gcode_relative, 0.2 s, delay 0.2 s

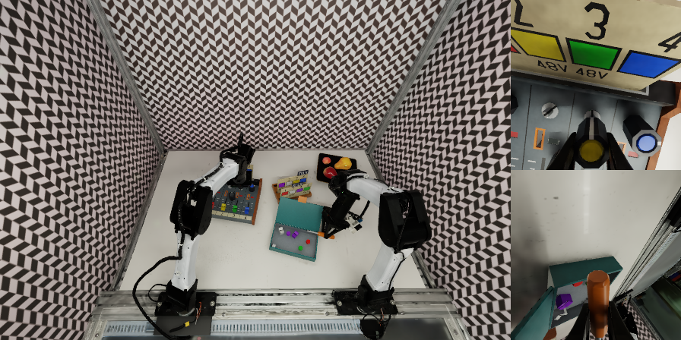R 217 -199 84, -47 36 -81, -88 -11 46, 15. L 454 133 82, 32 1 -95, -1 -100 -1, 27. Camera -123 71 879, 64 0 -77, -1 -100 0

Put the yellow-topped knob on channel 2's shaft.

T1 G91 G1 X0.0 Y0.0 Z0.0 A0.0 B0.0 C0.0 S0.0
T2 G91 G1 X-0.3 Y0.7 Z0.1 A0.0 B0.0 C0.0 S0.0
